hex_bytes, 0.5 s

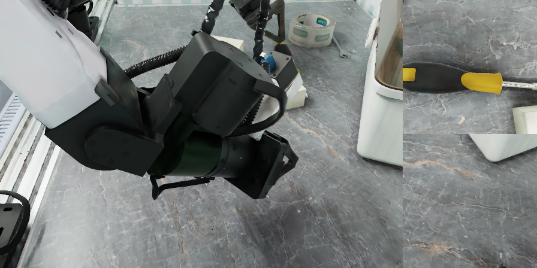R 93 319 336, 68 55 49, 64 -11 -76, 28. L 126 289 664, 56 83 7, 20 -5 -98, 92. Camera 388, 0 64 77, 100 1 0

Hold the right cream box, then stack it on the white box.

9015979AEB9A7AA63EB227ACAEF82F87152E7B5000
